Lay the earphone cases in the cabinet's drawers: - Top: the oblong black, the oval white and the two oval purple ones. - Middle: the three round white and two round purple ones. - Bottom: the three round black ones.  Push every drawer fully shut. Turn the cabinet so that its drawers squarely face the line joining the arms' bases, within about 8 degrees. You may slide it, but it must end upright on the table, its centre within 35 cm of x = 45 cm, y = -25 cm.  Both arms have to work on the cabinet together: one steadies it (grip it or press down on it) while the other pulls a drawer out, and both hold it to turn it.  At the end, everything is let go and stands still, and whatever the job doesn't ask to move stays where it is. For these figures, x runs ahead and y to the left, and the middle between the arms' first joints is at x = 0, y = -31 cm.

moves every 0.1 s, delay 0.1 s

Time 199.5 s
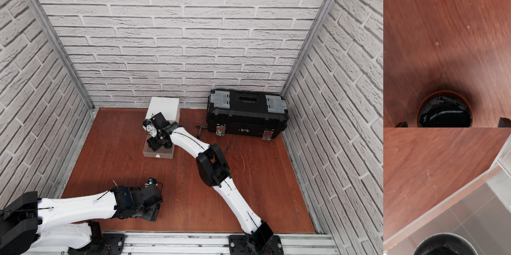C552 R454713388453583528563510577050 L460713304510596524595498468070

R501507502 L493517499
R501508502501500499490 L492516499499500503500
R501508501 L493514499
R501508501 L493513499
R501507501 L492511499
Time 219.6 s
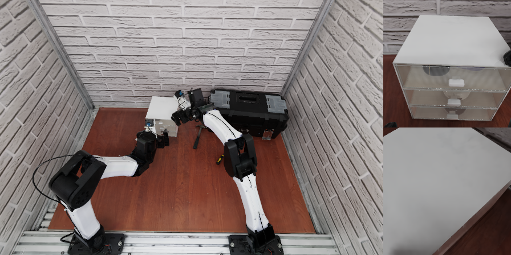C552 R488683414446566552573506568087 L463686388505530595600495496087

R491428513521498511500 L504523481490504505500
R491428513521498511500 L501518488492502504500
R491428513521498511500 L499513493494501503500
R491429514521498511500 L500510495496501502500
R493431512520498510500 L501506497498501502500
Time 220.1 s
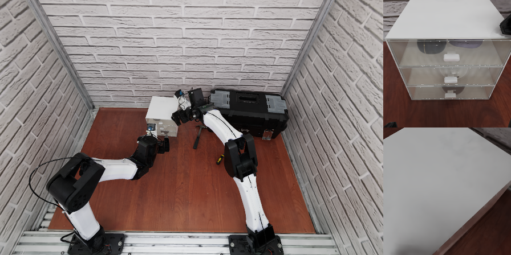C552 R488680414445564553573505569087 L463691383506538592600499494087

R494442512518498509500 L501502499
R494459512515499507500
R494475513512499506500
R494483512510500505500
R494485512509500504500
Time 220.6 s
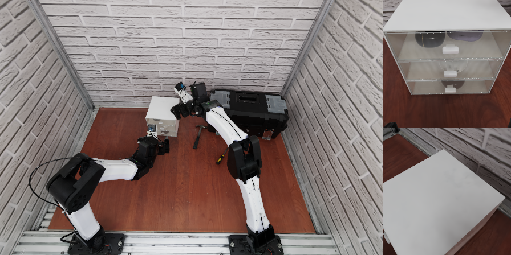C552 R488669415441557558572503570087 L463692382507539592600500493087

R494485512509500504500
R494485511508500504500
R495486510508500504500
R496489508506500503500
R497493506504500502500
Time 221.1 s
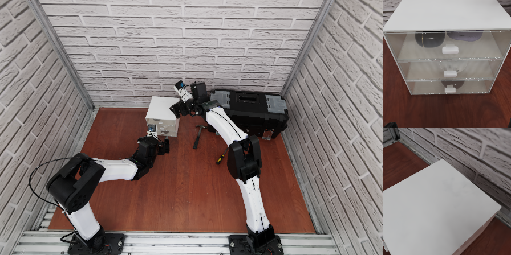C552 R487666417440552561571500570087 L464692382507539592600500493087

R498498503
R499500502
R499502501
R499502501
R499503501
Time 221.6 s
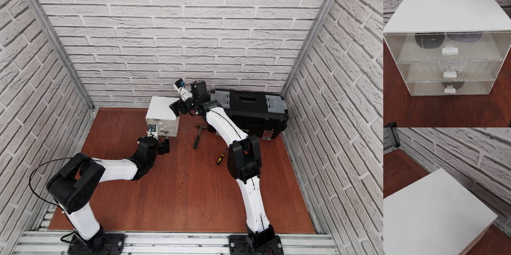C552 R486664417439550562571500570087 L464692383507538592600500493087

R500504501
R500507500
R500509500
R500509500
R500509500
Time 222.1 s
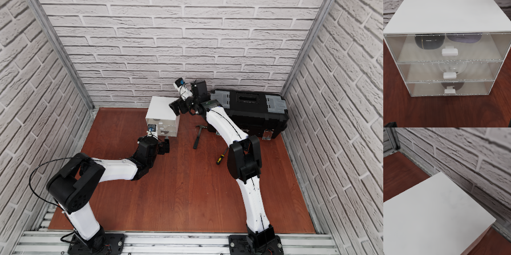C552 R486663418439549563571499570087 L464692383507538592600500493087

R500507499
R501504499
R501502499
R501502499
R500501499
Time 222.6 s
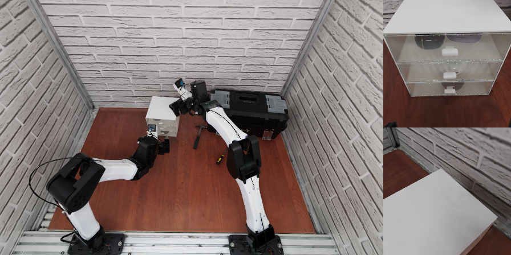C552 R486665418439550562571500570087 L464692383507538592600500493087

R501501499
hold
hold
hold
hold
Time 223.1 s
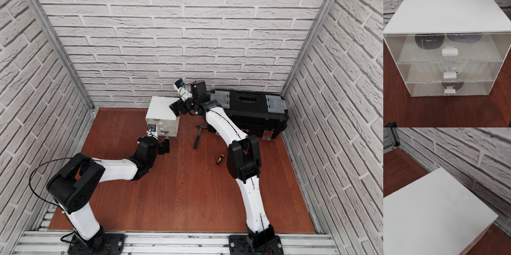C552 R486665418440550562571500570087 L464692383507538592600500493087

hold
hold
hold
hold
hold
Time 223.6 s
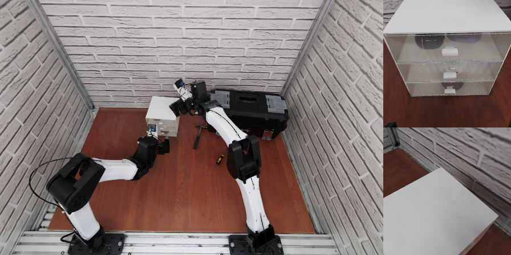C552 R486665418440550562571500570087 L464692383507538592600500493087

done
